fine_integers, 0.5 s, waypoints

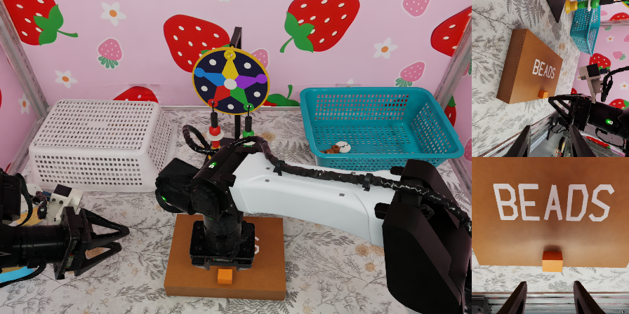R 197 26 104, 1 2 -100, -4 -100 -2, 50. L 205 202 172, 38 -78 -50, 22 -45 87, 39. Camera -119 0 714, 69 1 -73, 1 -100 0
19697,2566,10438,-31221,601,-159,5019,20471,20166,17233,20494,4688,2741,3929

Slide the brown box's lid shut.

19261,-6028,15638,-31464,725,108,5034,20480,20169,17231,20489,4686,2729,4024
